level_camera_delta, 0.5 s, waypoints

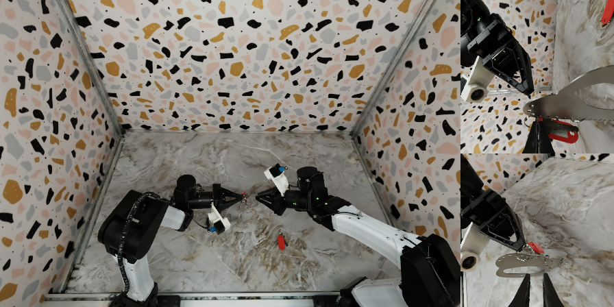R 117 715 412, -81 47 34, 53 36 77, 14. L 46 732 415, 99 6 11, -6 100 2, 2. Camera 875, 2 77 64, 100 -2 0

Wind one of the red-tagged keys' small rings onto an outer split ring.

R503494495524478465501 L501504495498515503498
